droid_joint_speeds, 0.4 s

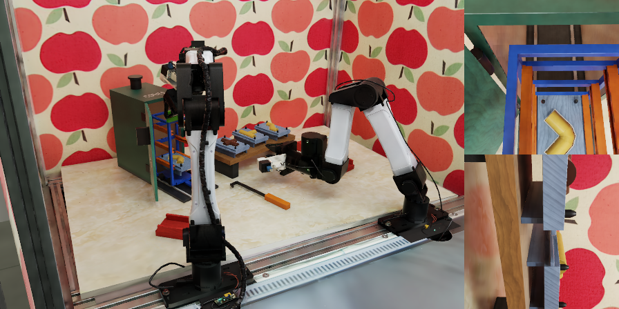R joints 33 122 35 85 18 -90, 414 -90 87, 96 27 -4, 3 2 100, 35. L joints -21 101 100 -52 -27 -31, 450 215 249, 66 23 -71, 33 -94 0, 46. Camera -699 577 632, 83 -40 -40, -43 -90 0

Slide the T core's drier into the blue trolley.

[-0.19, 0.01, 0.00, -0.05, -0.13, 0.00, 0.62, 0.00, 0.00, 0.00, 0.00, 0.00, 0.00, 0.68]
